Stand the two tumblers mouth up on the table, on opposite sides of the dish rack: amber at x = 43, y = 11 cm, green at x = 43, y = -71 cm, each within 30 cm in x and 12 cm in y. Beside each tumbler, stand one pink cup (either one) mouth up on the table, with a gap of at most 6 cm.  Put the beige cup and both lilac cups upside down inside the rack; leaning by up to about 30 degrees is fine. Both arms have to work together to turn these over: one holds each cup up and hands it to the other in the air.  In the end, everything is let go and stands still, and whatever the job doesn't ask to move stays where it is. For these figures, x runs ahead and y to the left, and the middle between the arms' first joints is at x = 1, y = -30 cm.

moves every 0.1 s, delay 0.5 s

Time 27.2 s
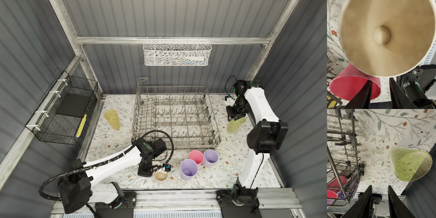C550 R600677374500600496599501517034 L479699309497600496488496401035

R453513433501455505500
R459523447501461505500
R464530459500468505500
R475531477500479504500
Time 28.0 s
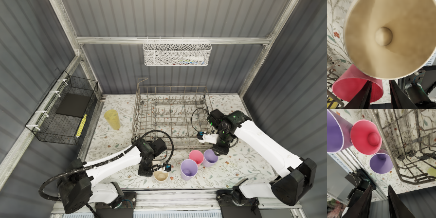C550 R567677323502600493541505591034 L479699310498600497487497401035

R496499498502497503500
R498499496501497502500
R499499495500497502500
R499499496500497502500
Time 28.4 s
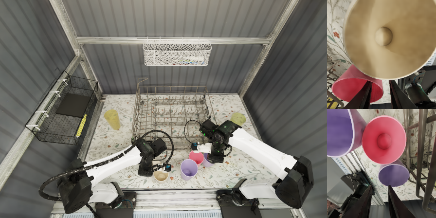C550 R562686319502600492530507595034 L479699310498600497487497401035

R499499497
R499500498
hold
hold
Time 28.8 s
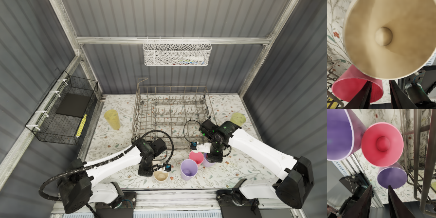C550 R561686320501600494529505596034 L479699310498600497487497401035

hold
hold
R499504498501500504500 L500500499500500500466
R498509496502500508500 L499500499500500500466
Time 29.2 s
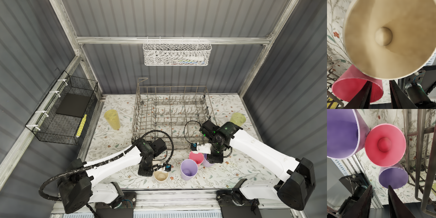C550 R561686319499600494527506596034 L479699310498600497487497401035

R498519495503500511500 L499500499500500500487
R495525497504500513500
R494528502503501510500
R493526507503501507500
R492515510503501505500 L498489501
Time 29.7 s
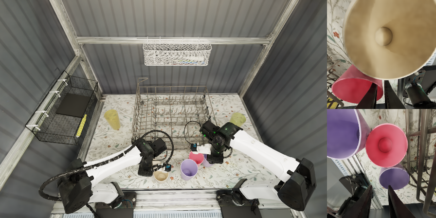C550 R561687318498600494526506596034 L479700310498600497487497401009

R493507510502501503500 L496478502
R495502508 L488463501500497499497
R498501506 L483450501500494498497
R499501504 L466445500500485497497
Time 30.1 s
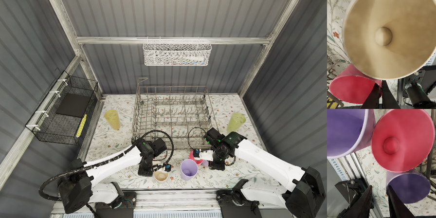C550 R562695314490599495524507597034 L479700310498600497487497401004

R499501504 L452446496498478497497
R499500503 L444454500498473497497
R499500502 L445459504498473497497
R499498502 L452463517500474496497
